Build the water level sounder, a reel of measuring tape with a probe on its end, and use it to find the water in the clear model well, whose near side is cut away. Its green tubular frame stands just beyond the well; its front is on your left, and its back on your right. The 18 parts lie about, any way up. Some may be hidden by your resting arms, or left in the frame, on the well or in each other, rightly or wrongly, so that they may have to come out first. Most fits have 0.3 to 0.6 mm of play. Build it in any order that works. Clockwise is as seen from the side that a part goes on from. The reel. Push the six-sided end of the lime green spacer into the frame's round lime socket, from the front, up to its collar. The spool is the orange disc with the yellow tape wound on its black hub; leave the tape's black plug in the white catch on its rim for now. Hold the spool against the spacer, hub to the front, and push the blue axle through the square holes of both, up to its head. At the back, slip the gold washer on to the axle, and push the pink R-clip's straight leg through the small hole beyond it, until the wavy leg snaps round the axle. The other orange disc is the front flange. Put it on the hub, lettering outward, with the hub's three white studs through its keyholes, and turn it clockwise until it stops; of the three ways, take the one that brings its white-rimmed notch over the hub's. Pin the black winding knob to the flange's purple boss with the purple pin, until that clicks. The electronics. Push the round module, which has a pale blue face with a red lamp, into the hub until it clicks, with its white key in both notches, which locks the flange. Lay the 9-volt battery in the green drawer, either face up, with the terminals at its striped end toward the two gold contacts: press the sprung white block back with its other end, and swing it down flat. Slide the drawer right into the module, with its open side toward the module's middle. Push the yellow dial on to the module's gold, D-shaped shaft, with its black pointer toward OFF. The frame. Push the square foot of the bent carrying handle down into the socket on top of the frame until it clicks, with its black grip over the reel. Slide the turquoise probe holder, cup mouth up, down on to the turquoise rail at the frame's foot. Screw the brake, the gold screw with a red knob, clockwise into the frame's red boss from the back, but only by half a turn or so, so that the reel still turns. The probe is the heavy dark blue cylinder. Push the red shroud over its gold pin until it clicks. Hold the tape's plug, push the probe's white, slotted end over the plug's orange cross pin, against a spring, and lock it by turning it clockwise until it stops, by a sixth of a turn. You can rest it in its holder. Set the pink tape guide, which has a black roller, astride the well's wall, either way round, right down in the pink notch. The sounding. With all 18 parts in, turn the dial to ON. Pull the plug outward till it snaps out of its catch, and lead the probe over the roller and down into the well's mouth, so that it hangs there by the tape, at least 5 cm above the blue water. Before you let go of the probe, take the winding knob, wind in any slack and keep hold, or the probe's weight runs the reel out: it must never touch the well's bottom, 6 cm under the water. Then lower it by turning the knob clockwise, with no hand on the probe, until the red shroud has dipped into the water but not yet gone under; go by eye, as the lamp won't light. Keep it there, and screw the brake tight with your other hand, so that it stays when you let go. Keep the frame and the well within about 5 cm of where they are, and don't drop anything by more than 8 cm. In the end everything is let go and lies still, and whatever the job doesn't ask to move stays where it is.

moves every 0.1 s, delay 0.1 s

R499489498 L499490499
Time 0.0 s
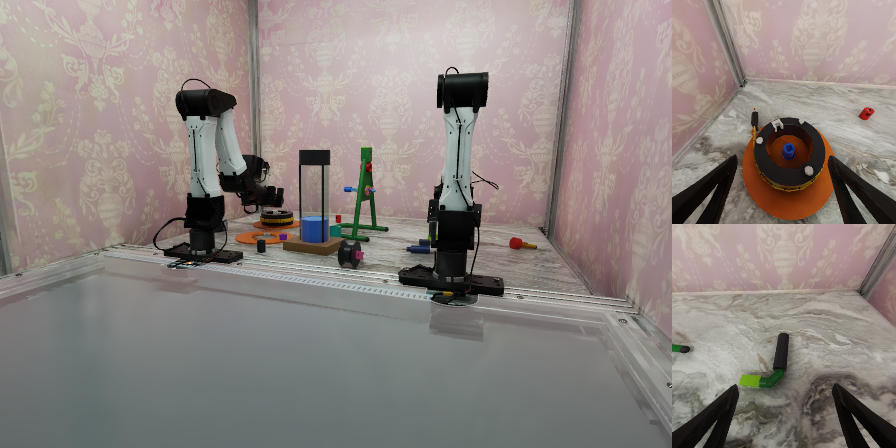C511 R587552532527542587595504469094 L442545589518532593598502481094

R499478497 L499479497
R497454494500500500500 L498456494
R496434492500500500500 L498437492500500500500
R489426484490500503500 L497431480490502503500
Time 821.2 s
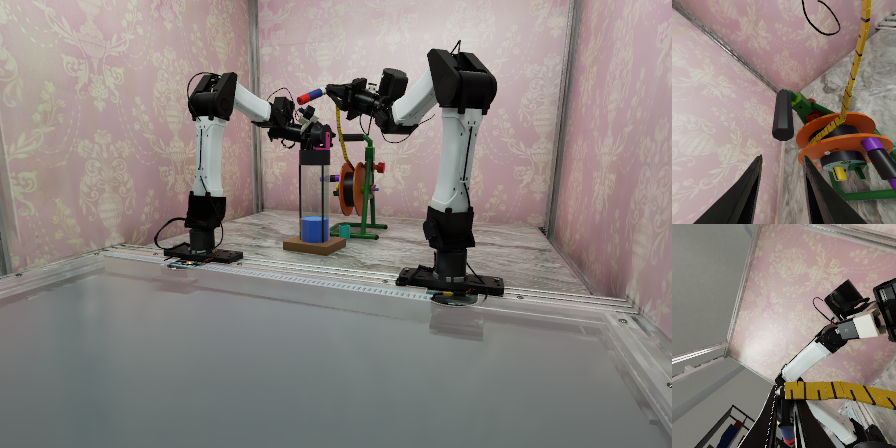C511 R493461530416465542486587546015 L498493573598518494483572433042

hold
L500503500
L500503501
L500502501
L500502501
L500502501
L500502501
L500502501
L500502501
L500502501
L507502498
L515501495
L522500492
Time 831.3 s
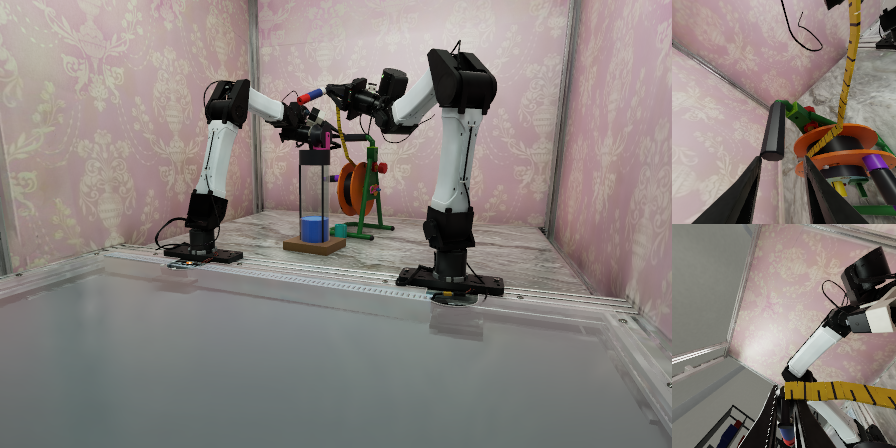C511 R493461530416465542486587546015 L503495572596516475472573438043

L471523509510490499500
L474525504513491499500
L476524501516492498500
L477521499519493497500
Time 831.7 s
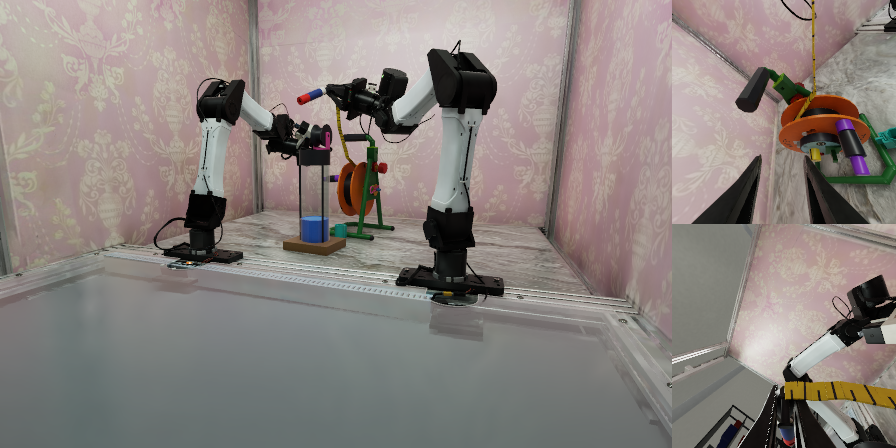C511 R493461530416465542486587546015 L494507575597518486477572435043

L478521497520494497500
L482518495520496497500
L486513494519497498500
L489508493518498498500
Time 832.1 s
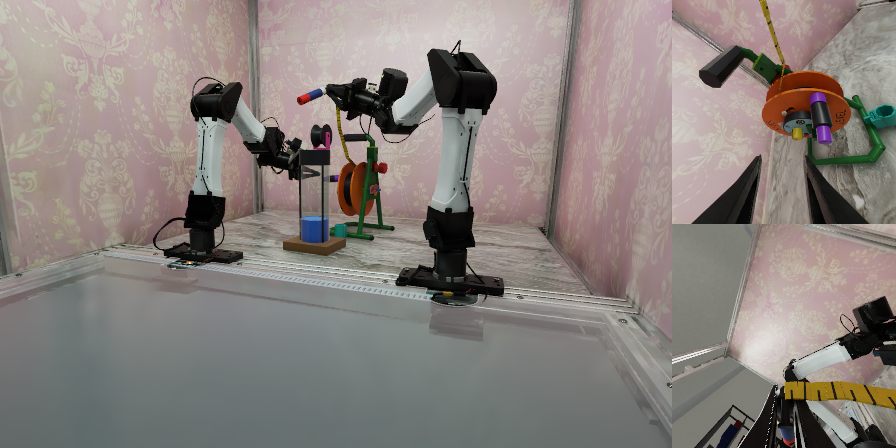C511 R493461530416465542486587546015 L487518574598519493480577439043

L491504493516499498500
L491502494514499498500
L492501495512499498500
L494498495511499498500
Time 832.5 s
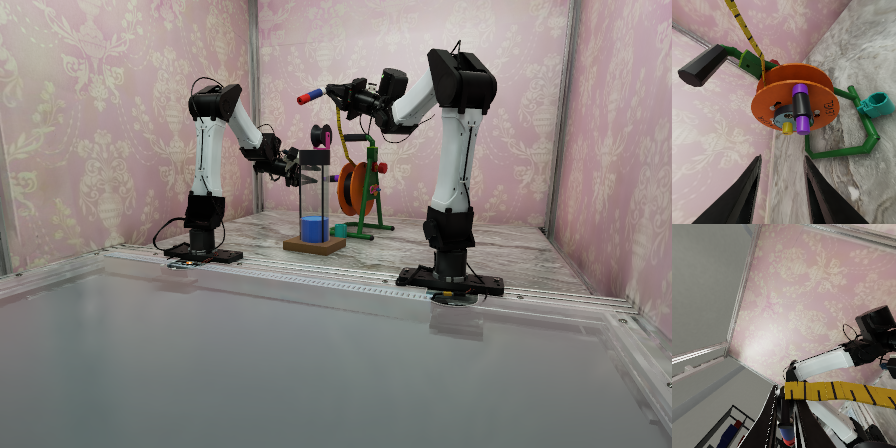C511 R493461530416465542486587546015 L485523572598519495481582445043

L496497495510499499500
L497497494510499499500
L497498493509499499500
L498500492509499499500
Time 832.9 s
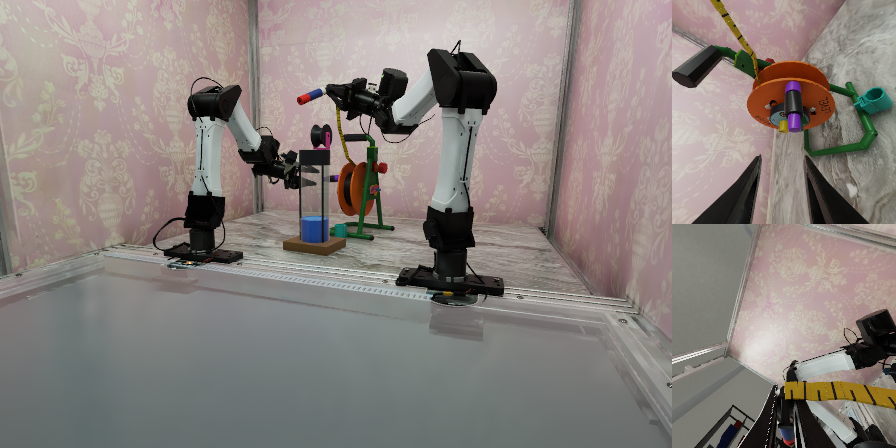C511 R493461530416465542486587546015 L484524571598519496482583448043

L499499493508499499500
L499496495508500499500
L499494496507500499500
L498492497507500499500
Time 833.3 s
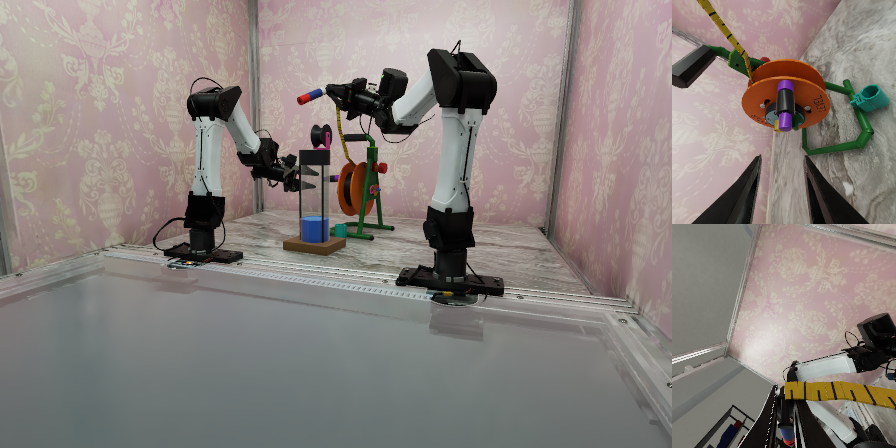C511 R493461530416465542486587546015 L484526570598519497482584449043

L499493496506500499500
L499493496506500499500
L499492496506500499500
L498494497505500499500
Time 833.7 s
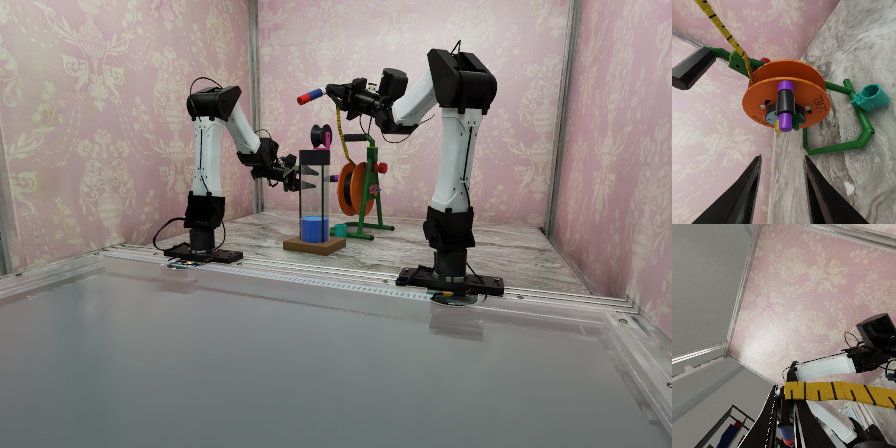C511 R493461530416465542486587546015 L484526570598519498482585451043

L499497498504500499500
hold
hold
hold
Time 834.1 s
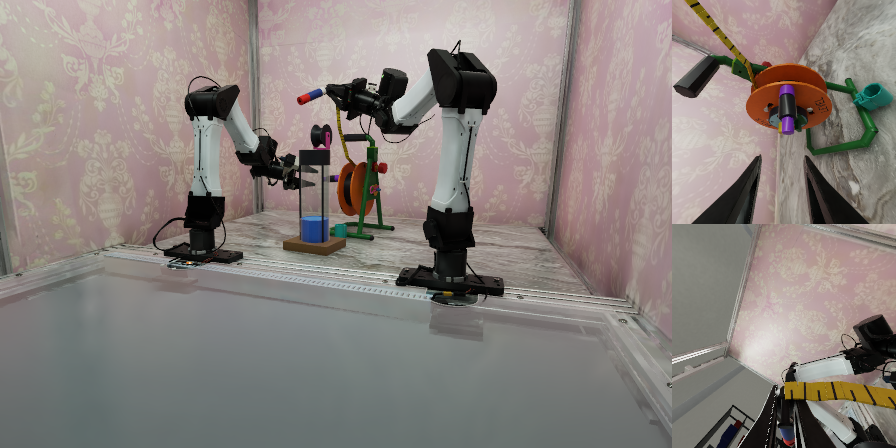C511 R493461530416465542486587546015 L483524569598518498483587455043

hold
L507500496499501500500
L514500490499503500500
L520500486498505500500
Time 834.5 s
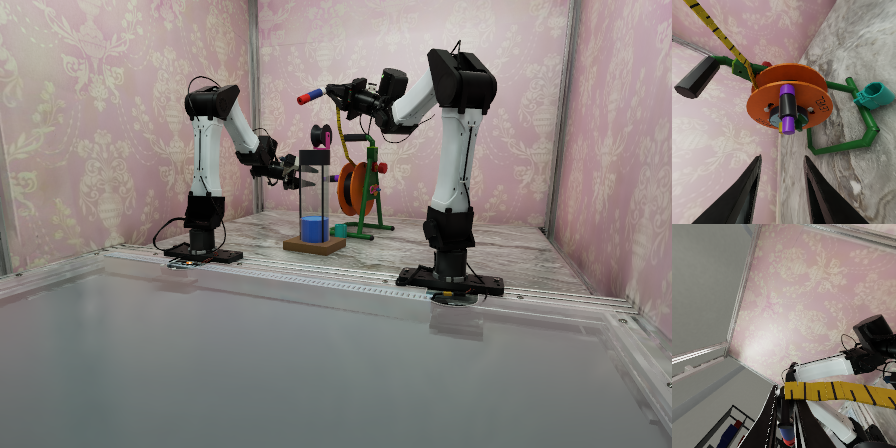C511 R493461530416465542486587546015 L484524569598518498483588456043

L522499484498506500500
L517499488498504500500
L514500491498503500500
L512500493497502500500
